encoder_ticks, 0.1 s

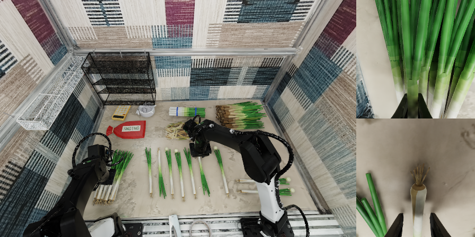R joints 37 123 93 -60 1 34, 323 -65 21, -2 -2 -100, 6 -100 2, 36. L joints 15 70 37 -43 -12 21, 212 396 52, 17 26 -95, -7 -96 -28, 13. Camera -45 51 798, 63 -1 -78, -4 -100 -1
2474,3449,3103,1361,2054,2430,36,2216,2844,2470,1564,1915,2291,13

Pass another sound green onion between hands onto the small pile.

2474,3448,3080,1390,2053,2437,36,2217,2861,2468,1589,1919,2293,11
